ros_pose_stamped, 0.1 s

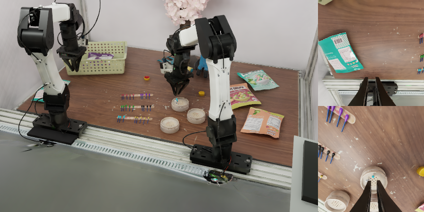R 285 -72 62, 10 12 -99, 80 -60 1, 14. L 212 343 141, 4 0 -100, -1 -100 0, 15. Camera -916 -390 828, 79 26 -56, 31 -95 0
right_pose: {position: {x: 0.2852, y: -0.0722, z: 0.0624}, orientation: {x: -0.893, y: -0.444, z: -0.071, w: 0.029}}
right_gripper: {position: 0.0136}
left_pose: {position: {x: 0.2124, y: 0.3429, z: 0.1414}, orientation: {x: -1.000, y: 0.004, z: -0.021, w: 0.001}}
left_gripper: {position: 0.0151}

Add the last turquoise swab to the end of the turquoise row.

right_pose: {position: {x: 0.2838, y: -0.0756, z: 0.0450}, orientation: {x: -0.890, y: -0.454, z: -0.049, w: 0.016}}
right_gripper: {position: 0.0150}
left_pose: {position: {x: 0.2124, y: 0.3428, z: 0.1415}, orientation: {x: -1.000, y: 0.004, z: -0.021, w: 0.000}}
left_gripper: {position: 0.0161}
